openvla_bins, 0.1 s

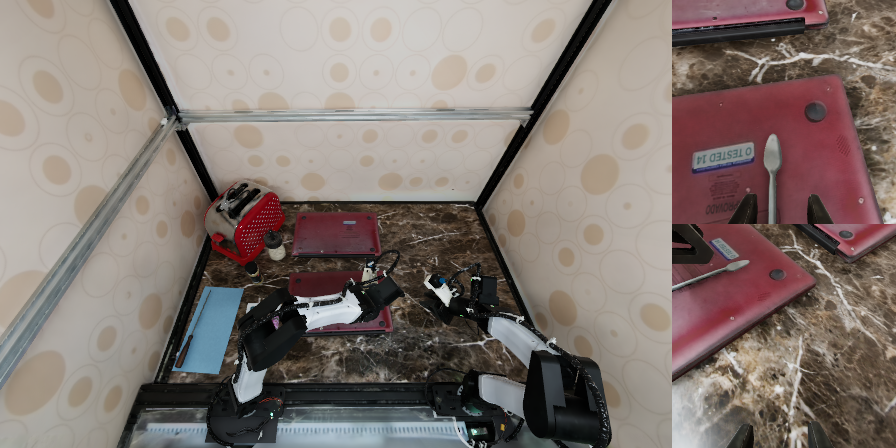R 286 239 884, -63 1 78, 61 -62 50, 33. L 102 215 906, 9 -3 100, 99 9 -9, 29. Camera 907, 0 -63 -77

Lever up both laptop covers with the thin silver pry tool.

128 128 128 128 128 128 92 128 128 128 128 128 128 82
